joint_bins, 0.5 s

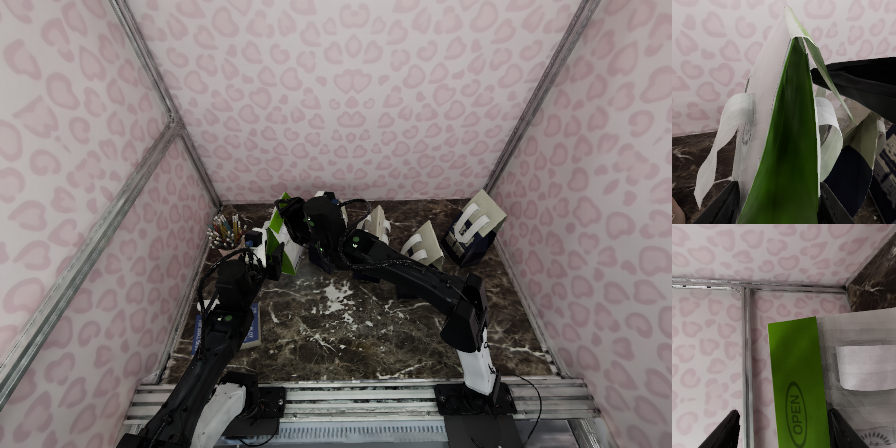R joints 56 118 116 -10 13 86, 378 196 355, 70 68 -21, -9 -21 -97, 53. L joints -9 49 32 10 7 1, 335 231 269, 95 -27 -14, -27 -96 1, 49. Camera -110 57 893, 64 0 -77, -1 -100 -1

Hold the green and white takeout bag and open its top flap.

130 110 94 140 146 129 153 135 172 138 163 134 130 109
